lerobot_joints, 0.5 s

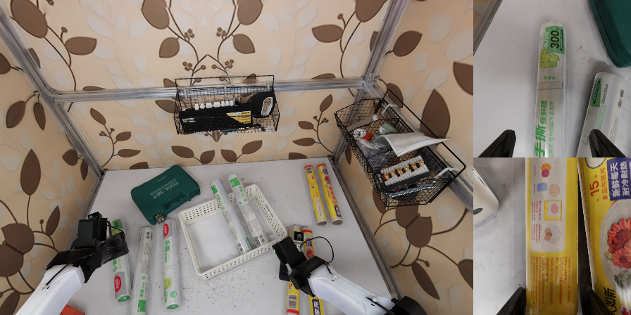R joints 26 72 28 -28 19 38, 231 -252 20, 40 -15 -90, -27 -96 4, 52. L joints -1 70 45 -33 -11 -17, 308 343 118, 53 20 -83, 36 -93 0, 69. Camera -55 -57 869, 70 -3 -72, -7 -100 -2
{"right_j1.pos": 25.5, "right_j2.pos": 72.1, "right_j3.pos": 28.1, "right_j4.pos": -28.0, "right_j5.pos": 18.7, "right_j6.pos": 37.6, "right_grip.pos": 56, "left_j1.pos": -1.2, "left_j2.pos": 70.3, "left_j3.pos": 45.4, "left_j4.pos": -33.4, "left_j5.pos": -10.9, "left_j6.pos": -16.9, "left_grip.pos": 75}

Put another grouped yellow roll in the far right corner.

{"right_j1.pos": 25.7, "right_j2.pos": 72.1, "right_j3.pos": 28.2, "right_j4.pos": -27.9, "right_j5.pos": 17.4, "right_j6.pos": 37.6, "right_grip.pos": 56, "left_j1.pos": -1.2, "left_j2.pos": 70.3, "left_j3.pos": 45.4, "left_j4.pos": -33.4, "left_j5.pos": -10.9, "left_j6.pos": -16.9, "left_grip.pos": 75}
